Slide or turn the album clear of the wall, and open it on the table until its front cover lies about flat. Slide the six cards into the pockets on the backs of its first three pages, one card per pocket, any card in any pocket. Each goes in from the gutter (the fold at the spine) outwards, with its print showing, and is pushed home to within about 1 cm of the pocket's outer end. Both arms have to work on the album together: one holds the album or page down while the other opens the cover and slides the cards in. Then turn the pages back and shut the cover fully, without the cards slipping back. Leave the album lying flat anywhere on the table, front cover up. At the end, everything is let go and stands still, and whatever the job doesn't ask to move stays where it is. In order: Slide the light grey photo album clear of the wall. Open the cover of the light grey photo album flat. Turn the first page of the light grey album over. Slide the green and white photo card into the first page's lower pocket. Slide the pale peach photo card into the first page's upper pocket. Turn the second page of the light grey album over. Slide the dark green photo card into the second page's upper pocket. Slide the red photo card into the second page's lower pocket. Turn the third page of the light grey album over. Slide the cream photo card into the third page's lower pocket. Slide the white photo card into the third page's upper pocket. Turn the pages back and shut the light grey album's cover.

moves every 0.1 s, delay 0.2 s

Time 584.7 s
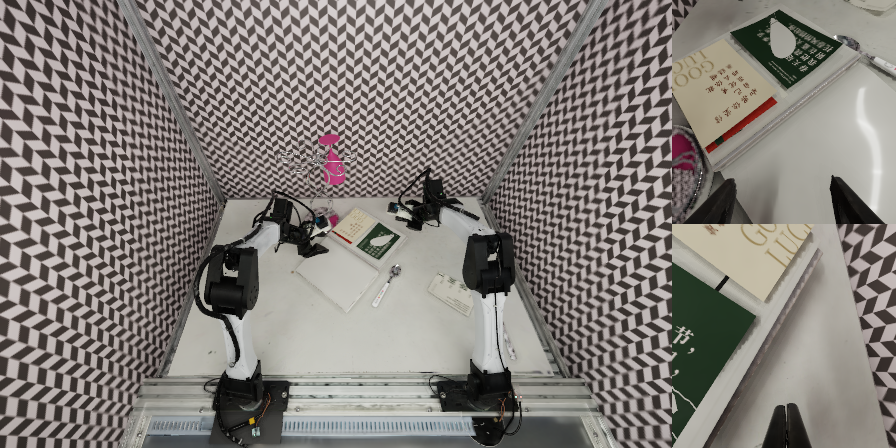C551 R556702418448574543515458590000 L490697385578560519520506402064

R501503500
R501503500
R501503500
R501503500
R501503500
R501503500
R505495495498507501500
R509487491495515503500
R515481482494521504514
R519476478494525504506
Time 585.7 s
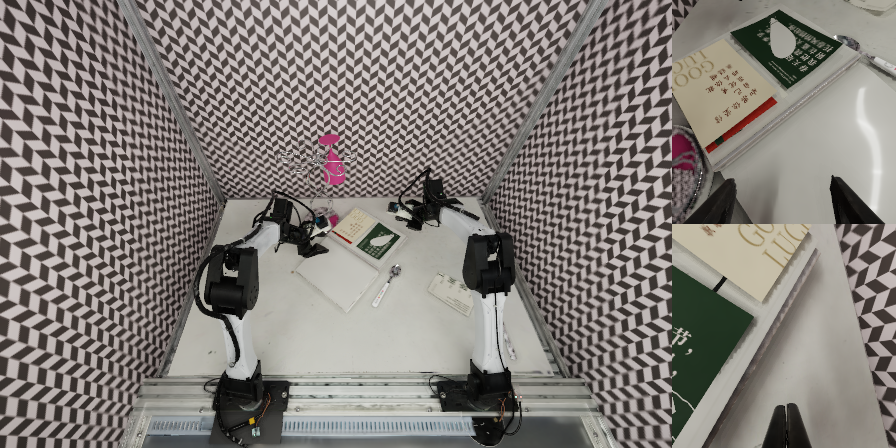C551 R556702418448574543517460590000 L490697385578560519520506402064

R523477473494527504506
R526482471494528504500
R529490468493528504508
R530496466493528504506
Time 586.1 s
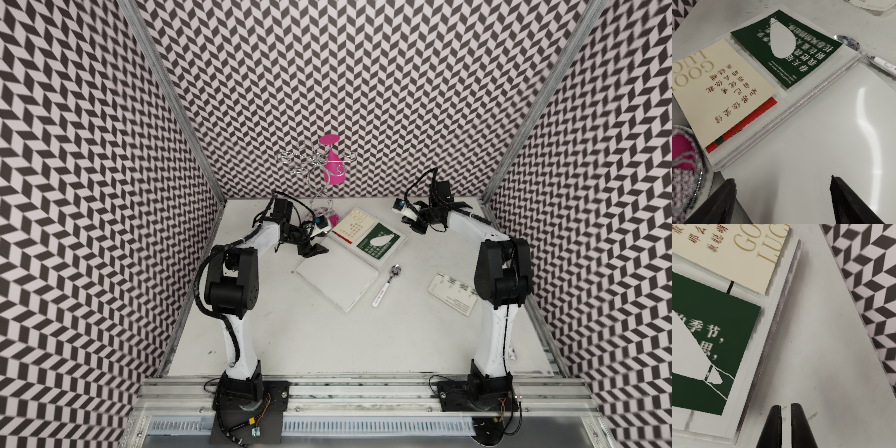C551 R560695410455575549538467586006 L490697385578560519520506402064

R524498475495522503500
R523500474496521503506
R524501472496521503506
R522503472496519502500
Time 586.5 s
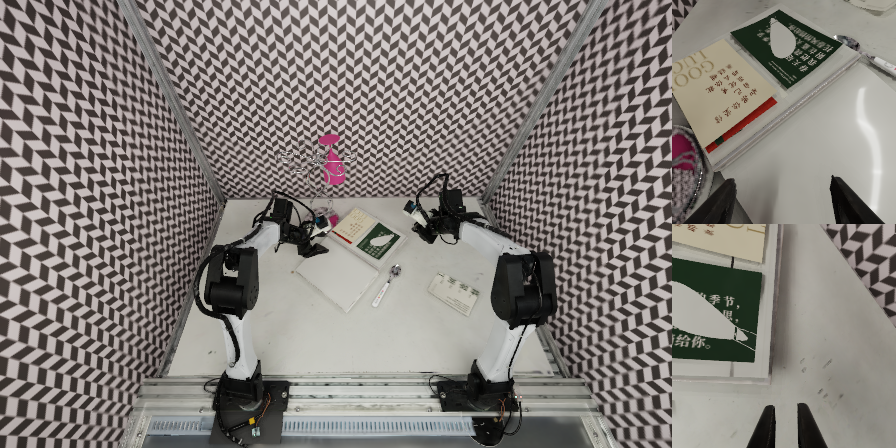C551 R568692399463577553558474577014 L490697385578560519520506402064

R524502471496520502506
R525502469496520502506
R524506469496519502500
R525508467495520502507
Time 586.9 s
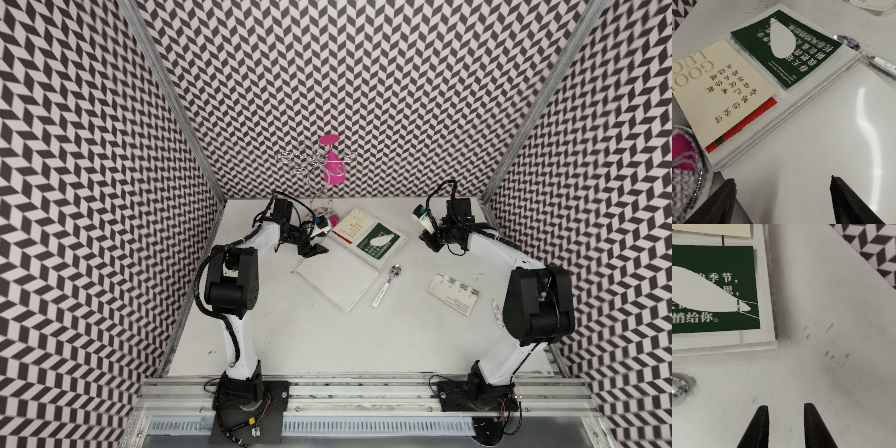C551 R574692389470578555571480567022 L490697385578560519520506402064

R525509466495521502506
R522510469495519502500
R524511467495520502506
R525514465494521502506
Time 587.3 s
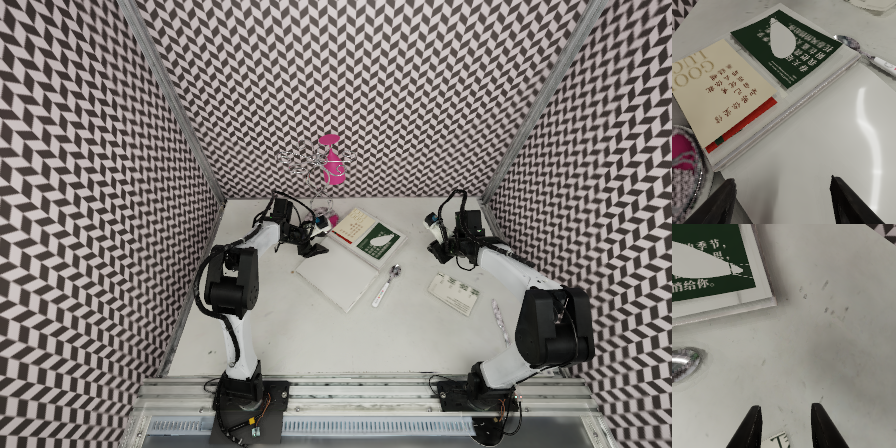C551 R580693379477579556583485554030 L490697385578560519520506402064

R522515468494519502500
R523517466493520502507
R523520464493522502506
R520519469493518501500
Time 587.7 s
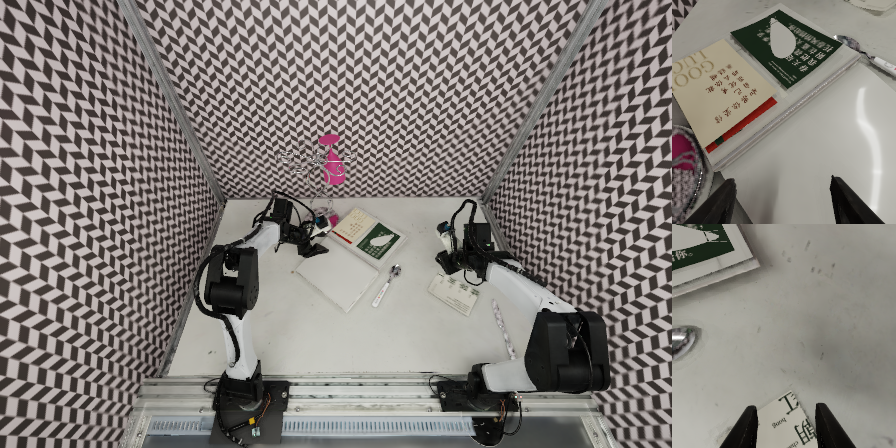C551 R586694369484580557591490540037 L490697385578560519520506402064

R519521469492519502500
R518520472492520502500
R517521473492518502500
R515522475492518501500
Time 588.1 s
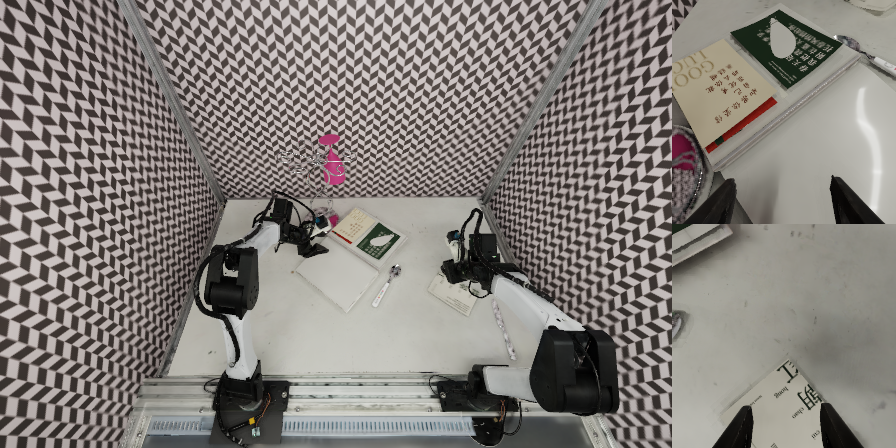C551 R590698361490582556597495524041 L490697385578560519520506402064

R514521479493518501500
R513521480493517501500
R511518483494514500500
R510516486495513500500
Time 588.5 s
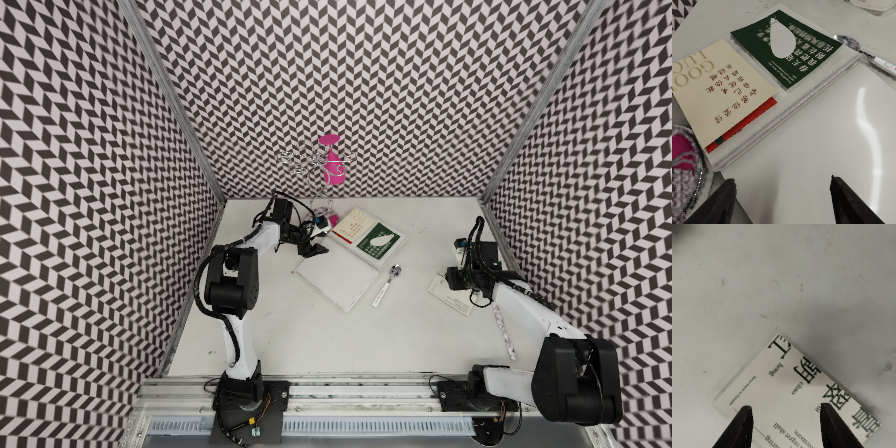C551 R593702356495585552600500509041 L490697385578560519520506402064

R509516488495513499500
R508516488495513499500
R507517489495512499500
R507518489494512499500
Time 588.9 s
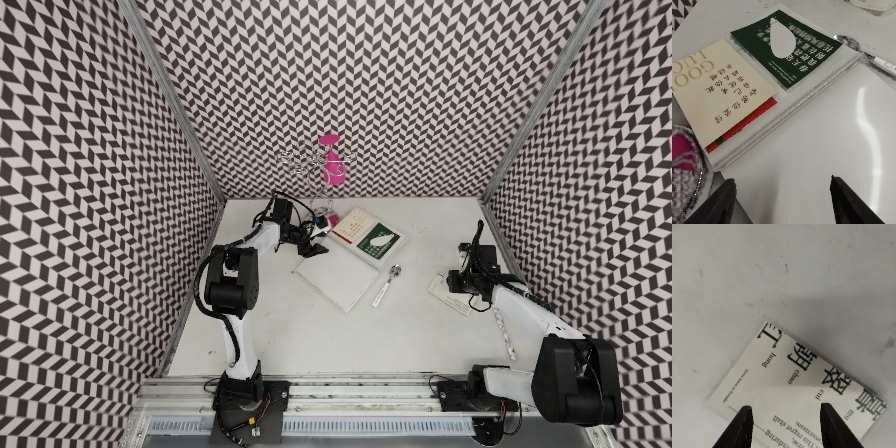C551 R595704353499586550600503497041 L490697385578560519520506402064

R506518490494510499500
R505516492495507498500
R504514492495504498500
R503512492496502497500
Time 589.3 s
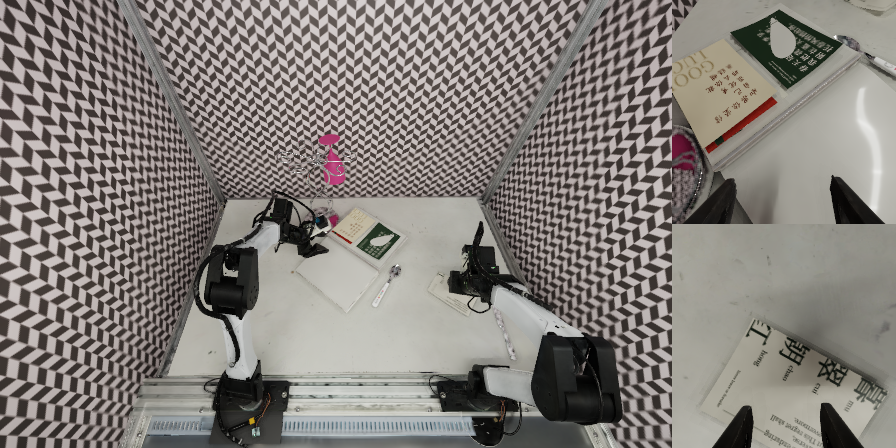C551 R596706352502587548599505487041 L490697385578560519520506402064

R503512492496502497500
R503512492496501497500
R503510494497501497500
R502506497
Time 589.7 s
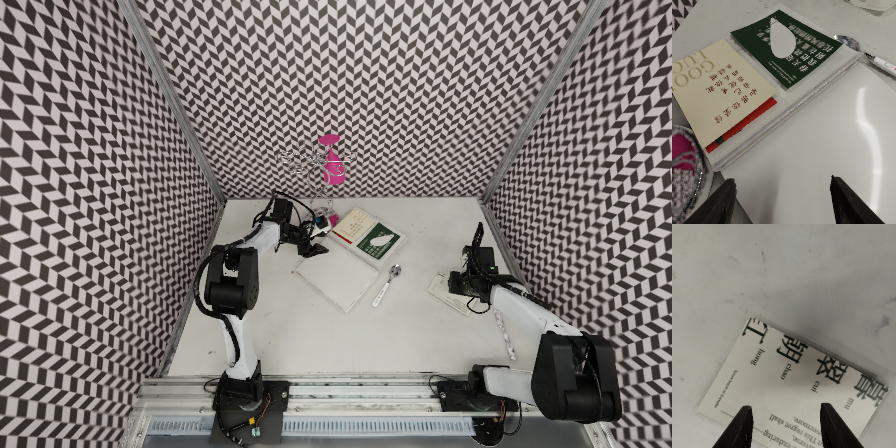C551 R596707351503588547599504485041 L490697385578560519520506402064

R501502500
hold
hold
hold
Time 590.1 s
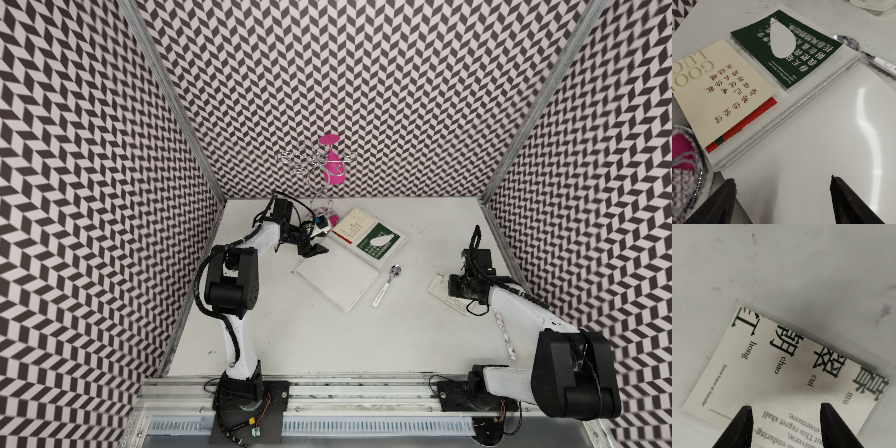C551 R597709350506589545599502485041 L490697385578560519520506402064

hold
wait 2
R500511501499501501500
R500522502499502501500
R500525502
